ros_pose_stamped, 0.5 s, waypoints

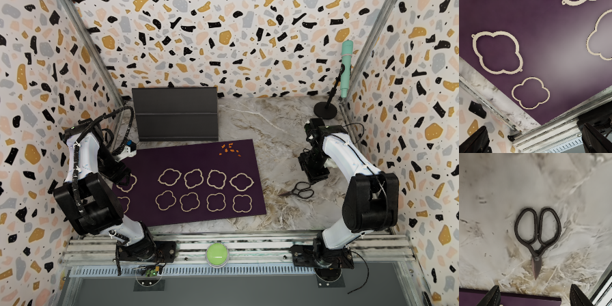R 258 -272 120, 0 0 -100, -96 -28 0, 60. L 214 419 159, -2 -1 -100, -50 -87 2, 80. Camera -199 -11 928, 56 4 -82, 3 -100 -2
right_pose: {position: {x: 0.2583, y: -0.2724, z: 0.1202}, orientation: {x: 0.801, y: -0.598, z: -0.001, w: 0.002}}
right_gripper: {position: 0.0600}
left_pose: {position: {x: 0.2139, y: 0.4193, z: 0.1588}, orientation: {x: 0.966, y: -0.260, z: -0.007, w: 0.007}}
left_gripper: {position: 0.0798}

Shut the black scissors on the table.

right_pose: {position: {x: 0.2565, y: -0.2720, z: 0.1251}, orientation: {x: 0.806, y: -0.591, z: -0.003, w: 0.004}}
right_gripper: {position: 0.0601}
left_pose: {position: {x: 0.2139, y: 0.4193, z: 0.1588}, orientation: {x: 0.966, y: -0.259, z: -0.007, w: 0.007}}
left_gripper: {position: 0.0795}
